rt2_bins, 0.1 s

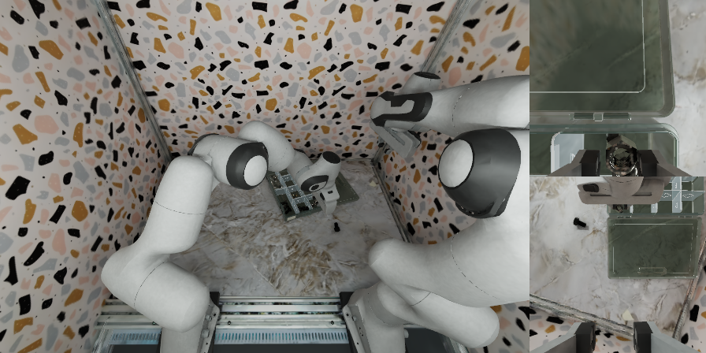R 502 -404 322, 0 1 -100, 94 33 1, 27. L 439 -183 51, 0 0 -100, -94 -33 0, 26. Camera -131 68 894, 65 -1 -76, 0 -100 1

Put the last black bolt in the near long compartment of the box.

0 128 128 128 128 128 128 164 127 127 136 128 128 131 166
